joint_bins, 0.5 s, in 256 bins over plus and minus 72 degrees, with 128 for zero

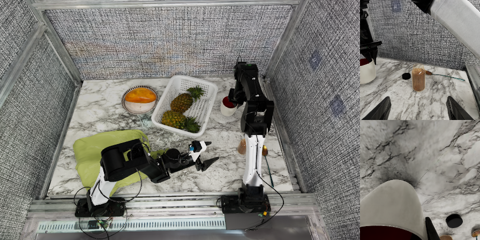R joints -3 141 133 -83 3 17, 469 -336 86, -2 -6 -100, -35 -94 6, 6. L joints -66 121 45 78 3 0, 191 -171 145, 33 -94 3, -94 -33 0, 71. Camera -183 -37 961, 55 0 -84, -2 -100 -1

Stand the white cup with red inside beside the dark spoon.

114 94 100 128 130 108 0 128 128 128 128 128 128 197
